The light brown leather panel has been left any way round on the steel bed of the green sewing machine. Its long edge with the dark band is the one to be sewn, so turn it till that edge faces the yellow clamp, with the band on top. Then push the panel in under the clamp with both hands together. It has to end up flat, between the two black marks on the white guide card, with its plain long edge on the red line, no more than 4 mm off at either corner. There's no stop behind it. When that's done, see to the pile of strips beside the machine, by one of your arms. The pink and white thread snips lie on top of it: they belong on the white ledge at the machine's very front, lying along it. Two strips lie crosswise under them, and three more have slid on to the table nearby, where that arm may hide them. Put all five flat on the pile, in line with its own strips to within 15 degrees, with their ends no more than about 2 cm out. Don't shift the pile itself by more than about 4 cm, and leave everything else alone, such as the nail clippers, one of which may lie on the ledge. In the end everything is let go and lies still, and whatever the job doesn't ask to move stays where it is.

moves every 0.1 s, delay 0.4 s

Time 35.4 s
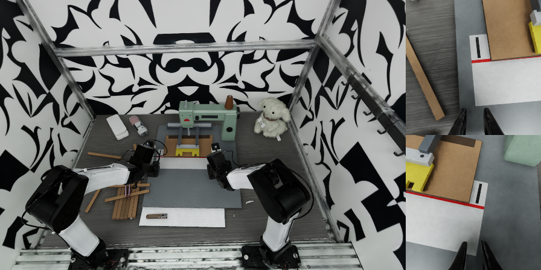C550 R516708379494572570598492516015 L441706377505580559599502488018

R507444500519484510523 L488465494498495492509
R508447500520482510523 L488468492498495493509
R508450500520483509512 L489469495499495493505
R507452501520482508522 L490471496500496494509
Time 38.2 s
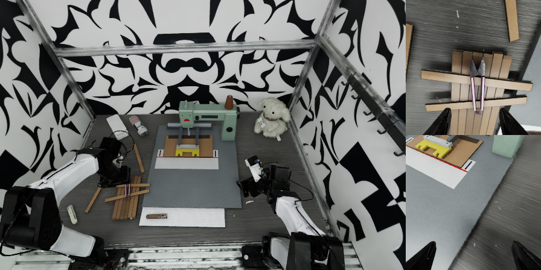C550 R545695356459564565587505550089 L415698352502599514599496516055

R502500501 L500501498
R502501500 L500501497
R502502500 L500502497
R502502499 L500502497
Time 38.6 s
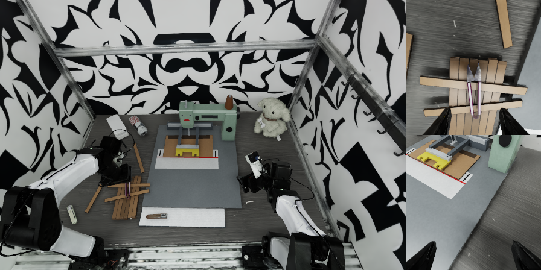C550 R545691360459559570586501550089 L415698354502598517599495515055

R502502499 L499502497
R501502499 L499502497
R501502499 L499502497
R500502499 L499502497
R500502499 L499501498
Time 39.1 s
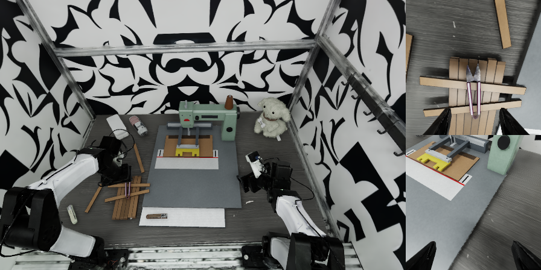C550 R545691360459558571587500550089 L415697354503598518599495515055

R500502499
R500502499
R500502499
R499502499 L502507495497498500500
